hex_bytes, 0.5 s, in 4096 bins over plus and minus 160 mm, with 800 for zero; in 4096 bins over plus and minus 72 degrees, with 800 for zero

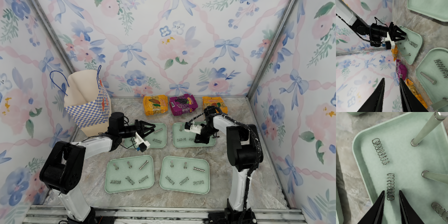R 138 854 510, -40 91 11, 31 2 95, 29. L -104 720 499, 92 25 31, -25 97 -4, 30. Camera 878, -3 76 64, 100 3 0

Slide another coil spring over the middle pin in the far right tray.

7F680D8017FB801800FFF800800800800800800AA6
